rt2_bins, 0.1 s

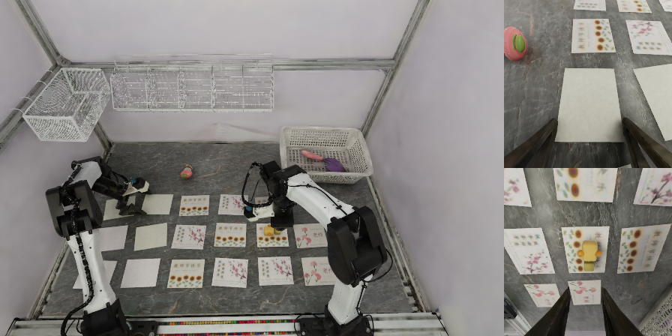R 299 -162 91, 0 -1 -100, 100 0 0, 41. L 432 333 14, -2 -73 -69, -100 1 2, 88. Camera -109 -56 883, 63 -2 -78, -2 -100 1

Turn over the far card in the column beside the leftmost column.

0 128 128 128 128 128 128 142 128 128 128 128 128 128 18
